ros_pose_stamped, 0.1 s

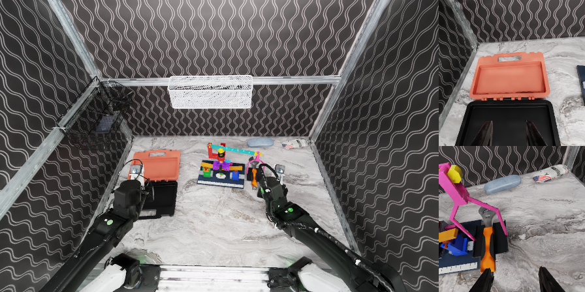R 324 -230 177, 85 -14 -51, -23 -97 -10, 47. L 294 285 222, 88 17 -44, 12 -98 -14, 35. Camera -82 -44 870, 66 4 -75, 3 -100 -3
right_pose: {position: {x: 0.3239, y: -0.2300, z: 0.1769}, orientation: {x: 0.859, y: -0.125, z: 0.497, w: 0.012}}
right_gripper: {position: 0.0467}
left_pose: {position: {x: 0.2938, y: 0.2846, z: 0.2220}, orientation: {x: -0.849, y: -0.015, z: -0.520, w: 0.092}}
left_gripper: {position: 0.0351}

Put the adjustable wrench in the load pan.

right_pose: {position: {x: 0.3032, y: -0.2720, z: 0.2085}, orientation: {x: 0.825, y: -0.175, z: 0.537, w: 0.034}}
right_gripper: {position: 0.0469}
left_pose: {position: {x: 0.2937, y: 0.2843, z: 0.2218}, orientation: {x: -0.849, y: -0.014, z: -0.520, w: 0.092}}
left_gripper: {position: 0.0352}
